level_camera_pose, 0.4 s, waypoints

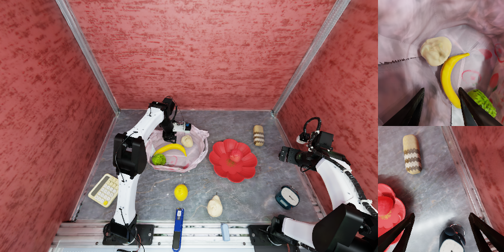R 494 655 339, 16 88 45, 94 0 -34, 96. L -76 698 490, 26 97 4, 1 4 -100, 62. Camera 798, 1 77 63, 100 -1 0
R623664335516588545594500466096 L481675373526597504501504400062

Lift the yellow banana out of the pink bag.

L480678370525597500501500400062
